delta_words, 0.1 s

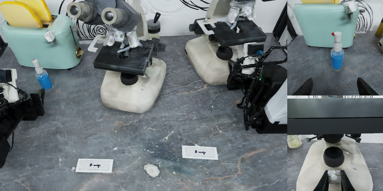R 281 470 551, -15 6 99, 99 0 15, 23. L -341 477 440, 4 23 97, 100 -1 -3, 72. Camera 553, -1 75 66, 100 2 0

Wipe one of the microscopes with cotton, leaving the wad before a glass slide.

R left 21 down 8 near 7 tipnear 2 ccw 2 close 7 L right 0 tipaway 0 close 1
